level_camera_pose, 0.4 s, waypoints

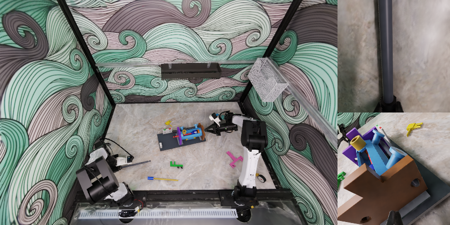R 249 834 523, -94 35 4, 21 47 86, 0. L -336 889 284, 14 99 3, 23 0 -97, 15. Camera 905, -2 77 64, 100 2 0
R562709381406535504521547586000 L416722321514599503523500403015

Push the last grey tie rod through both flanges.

R562708381 L425704327512599509522506403000
